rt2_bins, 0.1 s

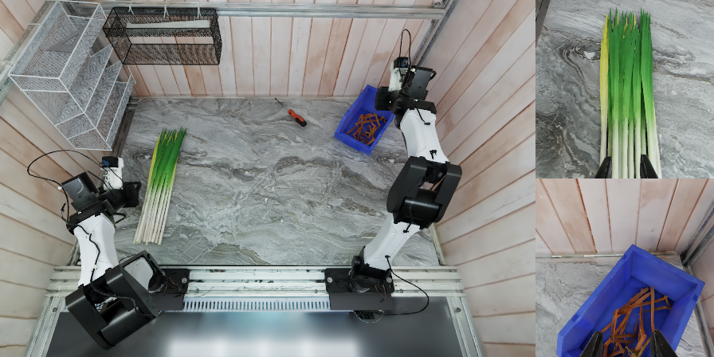R 533 -408 237, 82 -2 -57, -3 -100 -1, 32. L 260 376 129, 76 -12 -64, -2 -99 16, 21. Camera -140 -26 895, 48 -1 -88, 0 -100 1

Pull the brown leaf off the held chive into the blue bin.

0 128 128 128 128 129 128 170 128 128 128 128 128 128 200
